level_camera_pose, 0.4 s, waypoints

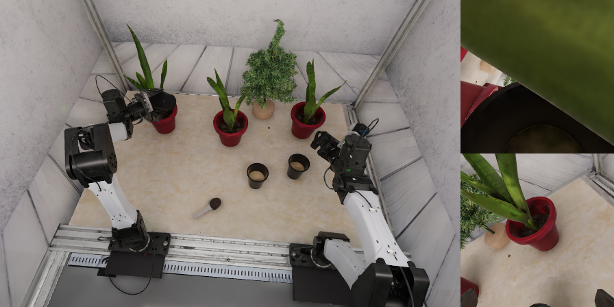R 344 657 477, 9 43 90, 84 45 -30, 95. L -247 665 676, 76 9 64, -20 -91 37, 70. Camera 881, 1 84 55, 100 -1 0
R586664369509543590584545470095 L438666419576509564480409537070

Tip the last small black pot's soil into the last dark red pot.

R586664369509542590584545470095 L437672420576512564478412543053
